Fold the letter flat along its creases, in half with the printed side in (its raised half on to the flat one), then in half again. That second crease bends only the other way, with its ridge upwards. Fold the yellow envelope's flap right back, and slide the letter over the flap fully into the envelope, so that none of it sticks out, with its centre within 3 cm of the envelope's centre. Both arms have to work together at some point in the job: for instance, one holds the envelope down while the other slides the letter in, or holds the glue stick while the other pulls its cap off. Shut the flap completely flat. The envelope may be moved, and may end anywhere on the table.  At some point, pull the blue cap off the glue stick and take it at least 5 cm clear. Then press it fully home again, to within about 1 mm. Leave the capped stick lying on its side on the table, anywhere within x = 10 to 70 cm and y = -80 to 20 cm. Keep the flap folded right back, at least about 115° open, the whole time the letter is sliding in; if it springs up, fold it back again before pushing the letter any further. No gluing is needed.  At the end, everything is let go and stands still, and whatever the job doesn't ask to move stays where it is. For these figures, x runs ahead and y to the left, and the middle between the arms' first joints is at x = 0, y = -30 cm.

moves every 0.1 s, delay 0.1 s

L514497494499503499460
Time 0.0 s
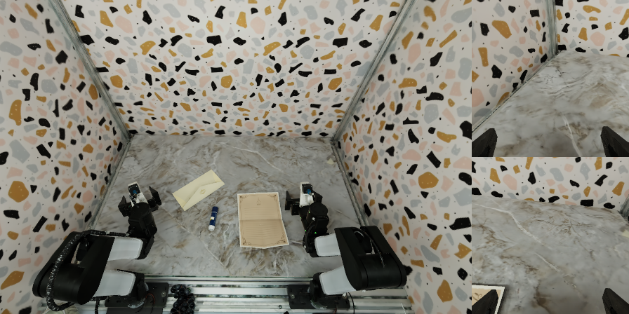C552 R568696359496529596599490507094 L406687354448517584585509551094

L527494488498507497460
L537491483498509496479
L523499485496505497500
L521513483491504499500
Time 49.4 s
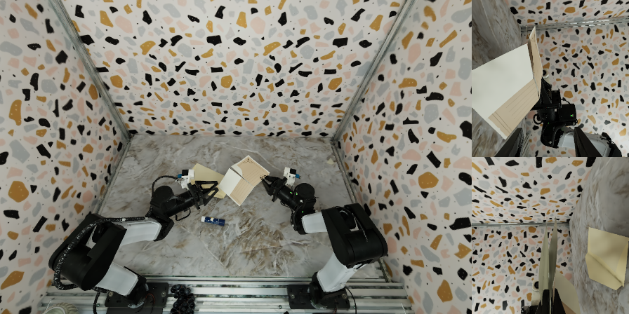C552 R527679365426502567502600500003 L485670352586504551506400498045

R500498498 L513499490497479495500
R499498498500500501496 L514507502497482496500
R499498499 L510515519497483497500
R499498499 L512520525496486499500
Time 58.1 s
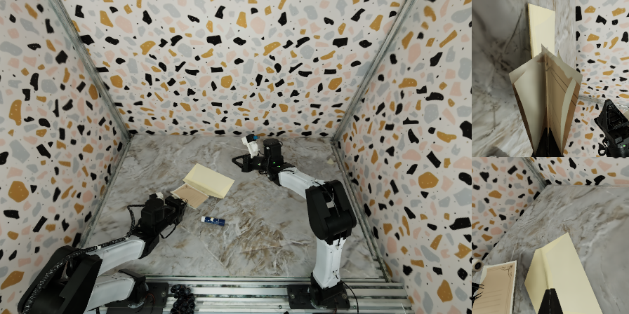C552 R499681387415538536552553567000 L451697352541545580519411541001

R478529512510490475500 L499505495
R480533512510490475500 L499504496
R481534512511490475500 L499502497
R485536511510491477500
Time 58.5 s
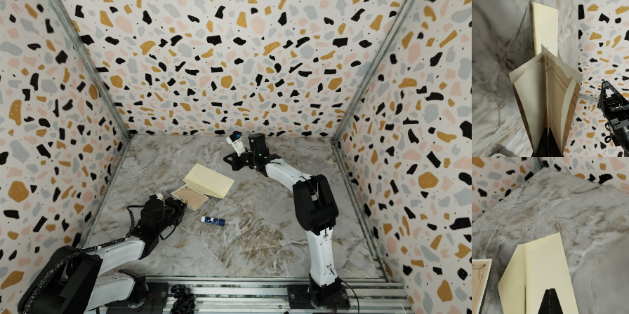C552 R489687393421551533553532578000 L451698351541546579520411542001

R489534509508492479500
R492529507506493482500
R498519503504496486500
R499514502503496489500 L500502500
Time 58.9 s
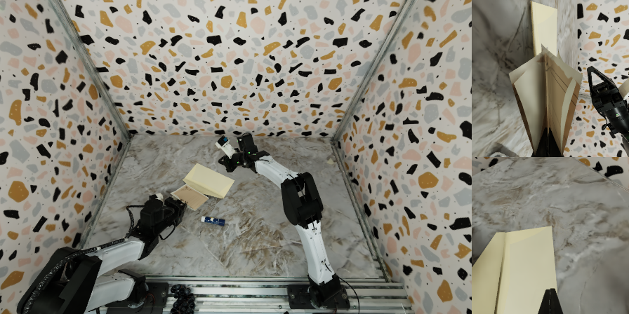C552 R484697397428561532550514585000 L451697351542545579520411541001

R498512502502497490500 L500502500
R496511504502497491500 L500502500
R497513502501498491500 L500502500
R498513499500498492500
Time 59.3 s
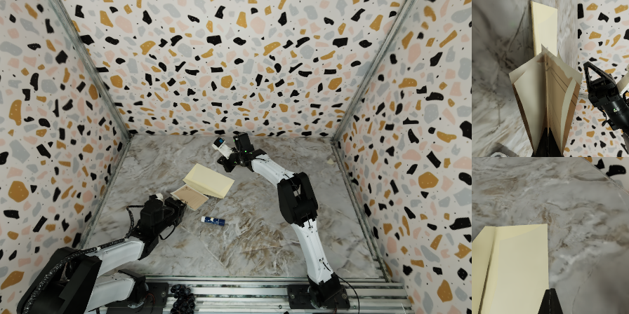C552 R482699399431565533547506588000 L451697351542546579520411541001

R498511500500498493500
R498510501501498493500
R498508501501498494500
R499507499499499495500
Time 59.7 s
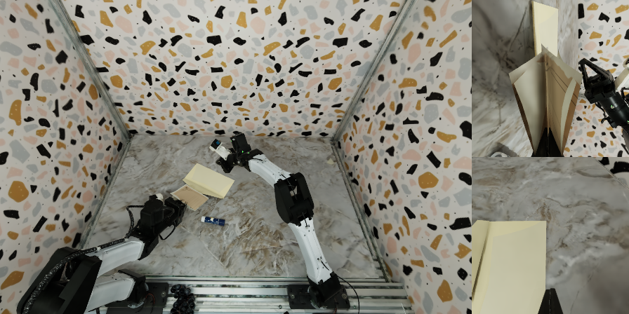C552 R481702399434567533545501589000 L451698351542546579520411541001

R501505498498500496500
R502503498498501497500
R502502498498501497500
R501502498498501498500
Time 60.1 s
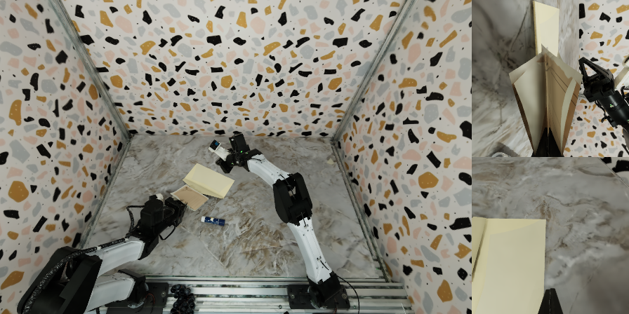C552 R481703400435568533544499590000 L451698351541546578520411542001

R501502497497500498500
R501501498
R501501498
R501502498
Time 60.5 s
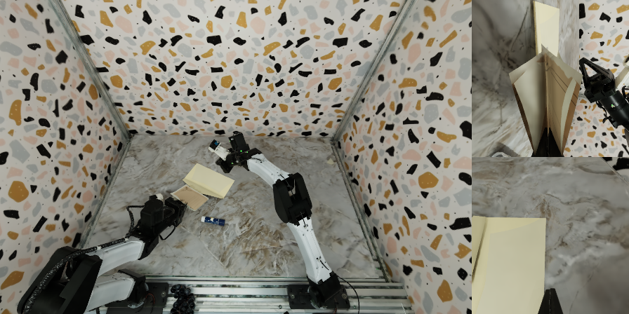C552 R481703400436570532544499590000 L451698351541546578520411542001

R501503498
hold
hold
hold
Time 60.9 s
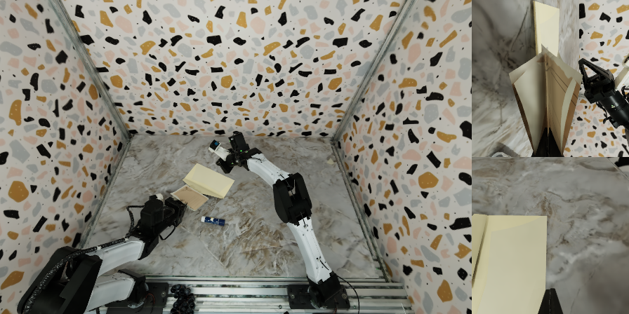C552 R481703399436570531544500590000 L451698351541546578520411542001

R498511500 L501502506500499501499
R497521500 L502505512501498501499
R496530500 L503505517502497501499
R496536499500501500500 L503498523505496501499
R498531499 L504495522507497499499
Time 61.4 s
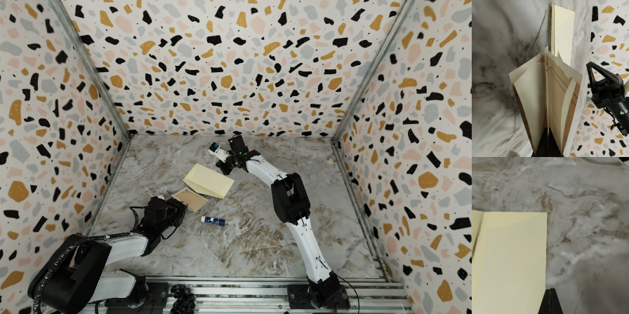C552 R480708399436571531544500590000 L450704352538552576522415547001

R498522500 L505498519508498498499
R499513503 L505503514507499498499
R499510504503501502500 L506505512507500498499
R500512502 L507504511507500497499
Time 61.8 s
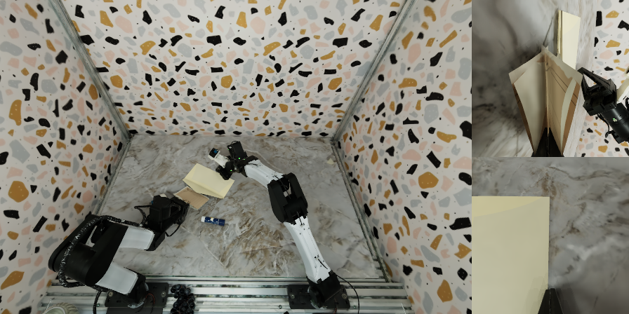C552 R480716398437571531544500590000 L450709356536552577522415547001

R501517501 L507504511507500497499
R501514500 L507505510505500498499
R501510500 L506507509503500498499
R502509499 L506509508
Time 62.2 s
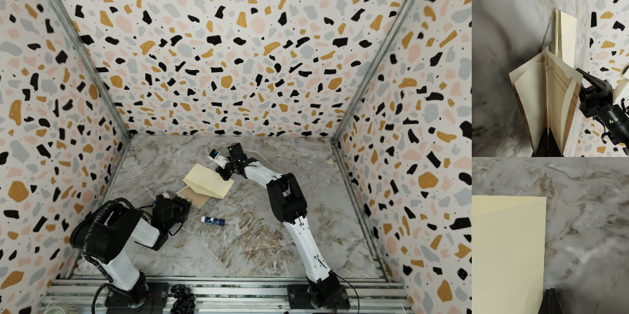C552 R479718399436570532544499590000 L452711360537546581521411541001

R502509498 L506512507
R502509498 L507512508
R502509498 L508511509497500500499
R503509498 L508511509496500501499
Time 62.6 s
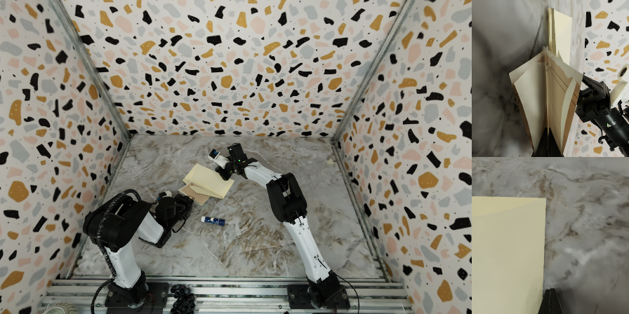C552 R479717400436569533544498590000 L454712364538543582519410538001

R502509495496500499500 L508511510495500501499
R500510492495499499500 L509511511495500501499
R499510489494499499500 L510511512495500501499
R497511486494498499500 L511510516499500499499
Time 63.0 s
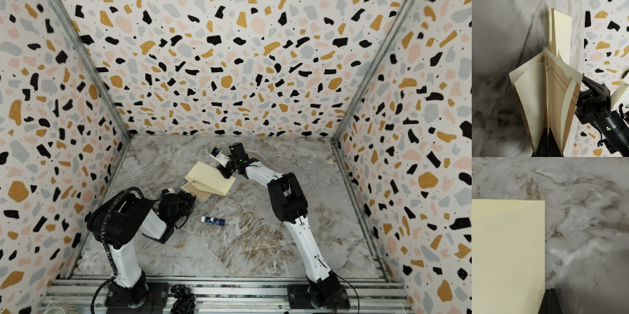C552 R481717403437567538547494588000 L456712367538543582519410538001

R495512483493497499500 L513508520503500497499
R495513482493496498500 L514507521504501497499
R496514482493497498500 L514506518503501498499
R499514486494498497500 L511505513501501498499
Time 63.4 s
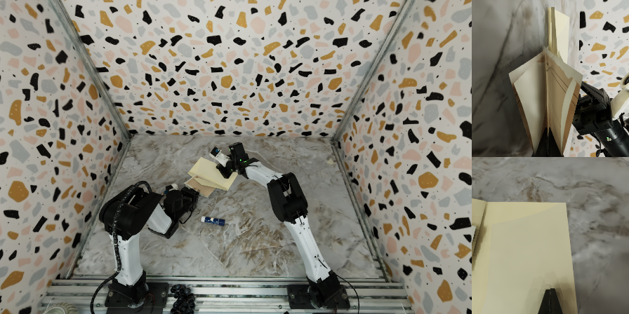C552 R480716402435566537546495589000 L459712374538538584517407534001

R501513489494499497500 L509504508
R502513490495499497500 L509504507
R503513491495499497500 L509504507500501499499
R503512492495500497500 L510504509
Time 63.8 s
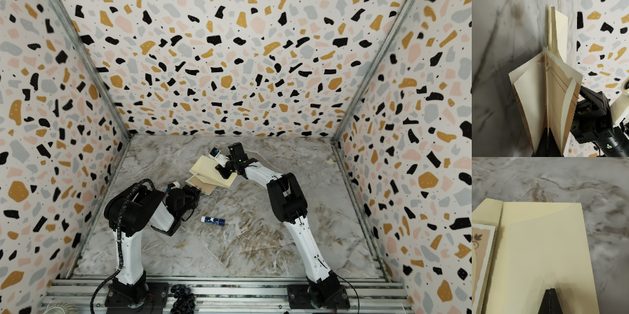C552 R479716402434566536545496589000 L460713377538536585516407533001

R503512492496500497500 L510503510
R503512493496500497500 L510503509
R503512493496500497500 L510503509
R504512493496500497500 L509503506
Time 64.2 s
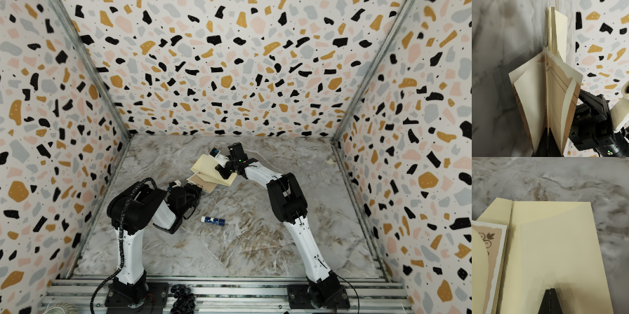C552 R479716401434567535545497589000 L461713379538535586515406532001

R504512494496500497500 L508503504
R504512494496500497500 L507503503
R504511494496500497500 L507503503
R504511494496500497500 L507503503
R504511494496500497500 L507503503
R504511494496500497500 L507503503
R504511494496500497500 L507503503
R504511494496500497500 L507503503
R504511494496500497500 L507503503
R504511494496500497500 L507503503
R504512494496500497500 L507503503
R504511494496500497500 L507503503
R503490495498500498500 L501491495500500499499
R502468497500500499500 L495480486501499499499
R504463500 L489476475499499500499
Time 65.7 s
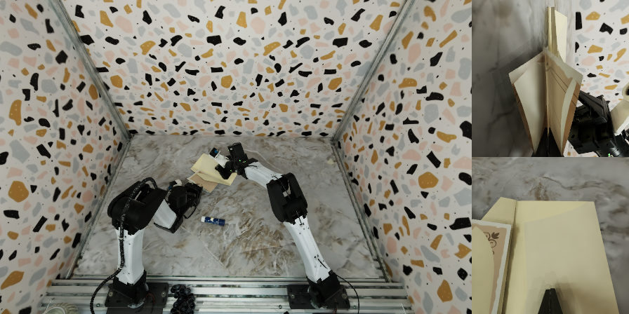C552 R479716400435567535545497589000 L461713379538536585515407532001

R506459506500500500500 L484474467498499501499
R512464525504500504500 L483476465496499501499
R517469543507500507500 L482482462494500503499
R514469549512501509500 L487492471493500503499
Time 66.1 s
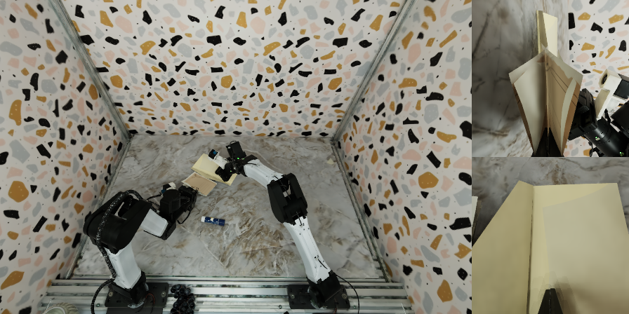C552 R479716395437574524542507590000 L457704369538537585516407533001

R518469558515502510500 L492486485494500503499
R523470561517503509500 L496480495493500503499
R521470560517503508500 L497480498494500503499
R521478553517504507500 L504487513496500502499
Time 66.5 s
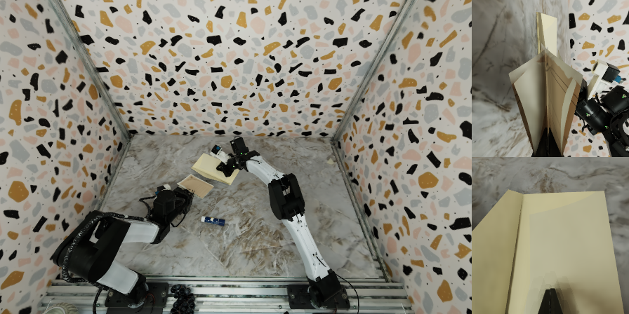C552 R481716402432570521539511591000 L455697364537541584517409537001

R518485544516504505500 L508506521494500503499
R516488540516504503500 L509517521492500504499
R516491539516505502500 L509516519495500503499
R516493538516506501500 L508509516
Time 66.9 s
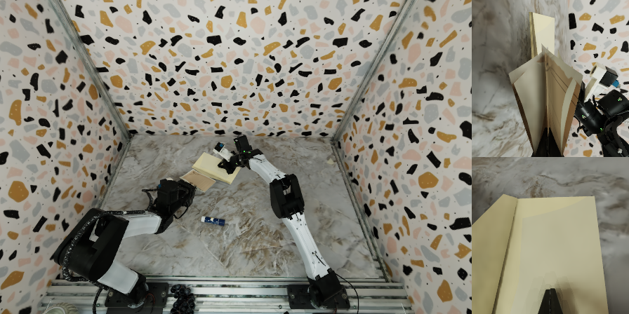C552 R482716405428566520537512592000 L457697370536546581519411542001

R516494537515507501500 L507507516
R516495536515507500500 L507503514
R517496535514507500500 L506496511503500499499
R517499534514507499500 L505491509504500499499
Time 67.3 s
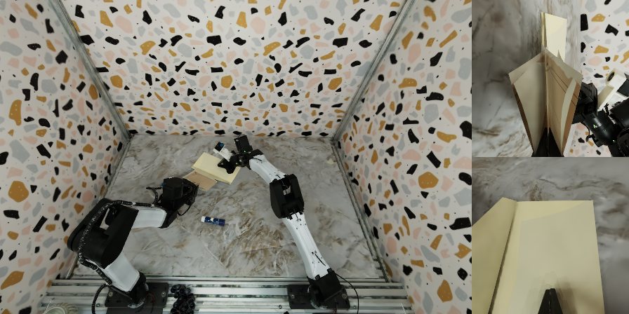C552 R482716406427565521536511593000 L458702374534550579520413546001

R517501534513507499500 L505489507504500499499
R518503533513507499500 L504490506504500499499
R518506533512507499500 L504491505504500499499
R518509532512508498500 L504492504503500499499
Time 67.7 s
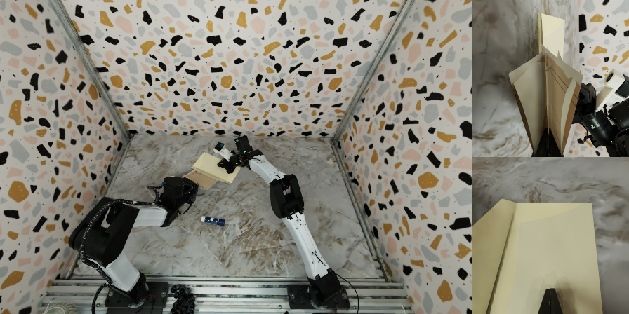C552 R482716407426563522536510593000 L459701375534549580520413545001

R519510531512508498500 L504493504503501499499
R519510530511508497500 L502495503
R520511529510508497500 L501498502
R521510528509509496500
